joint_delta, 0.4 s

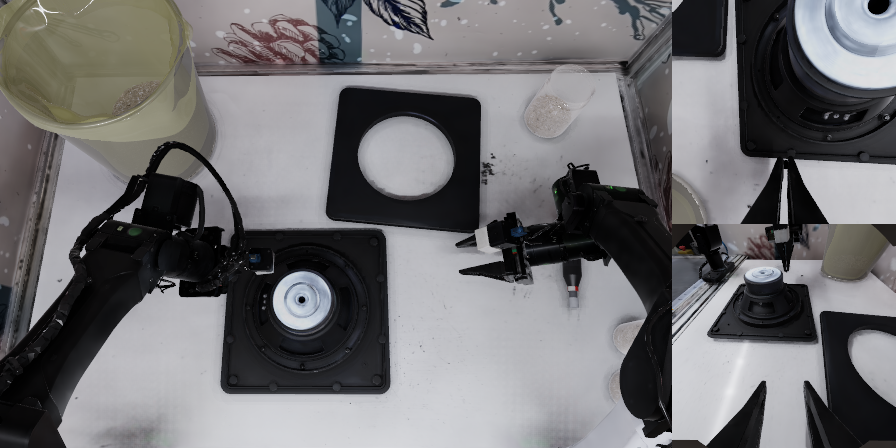R joints -6 118 77 -67 -60 -109, 335 -194 98, -5 88 -48, 100 6 0, 41. L joints -11 99 66 -47 22 79, 322 178 80, 9 -38 -92, -100 1 -10, 7. Camera 147 2 848, 31 1 -95, 0 -100 -1

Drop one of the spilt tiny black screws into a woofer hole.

R500500500500500500499 L492621590549725471493
